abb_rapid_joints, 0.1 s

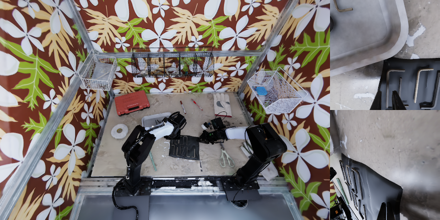R joints 14 99 39 -8 -40 32, 275 -120 17, 12 68 -72, -12 -71 -69, 0. L joints -42 109 72 -41 -6 -33, 296 59 41, 21 -4 -98, -17 -99 1, 15. Camera -118 114 892, 61 -1 -79, -5 -100 -2
T_ROB_R: MoveAbsJ [14.3,99.1,39.3,-7.5,-40.0,32.1], vmax, fine, tool0;
T_ROB_R: g_MoveTo 0.0;
T_ROB_L: MoveAbsJ [-42.5,109.1,71.8,-41.1,-6.4,-33.2], vmax, fine, tool0;
T_ROB_L: g_MoveTo 15.0;

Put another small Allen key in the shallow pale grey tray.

T_ROB_R: MoveAbsJ [14.6,101.8,39.6,-8.4,-36.8,31.6], vmax, fine, tool0;
T_ROB_L: MoveAbsJ [-42.5,112.2,71.7,-40.2,-5.8,-32.8], vmax, fine, tool0;
T_ROB_L: g_MoveTo 15.7;
